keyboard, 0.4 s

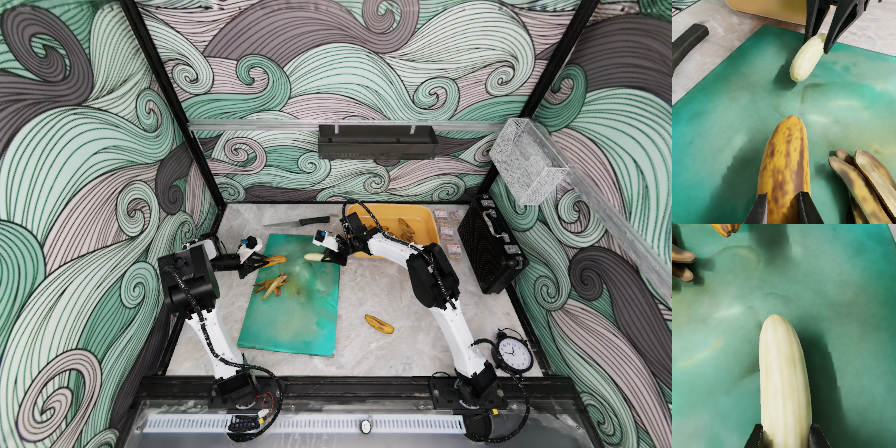R -40 850 565, -73 68 10, 15 2 99, 23. L -249 821 528, 81 47 34, 38 1 -92, 16. Camera 892, 0 76 65, 100 0 0

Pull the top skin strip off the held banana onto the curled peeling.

R> a1 f7 s1 x2 L> f12 x2
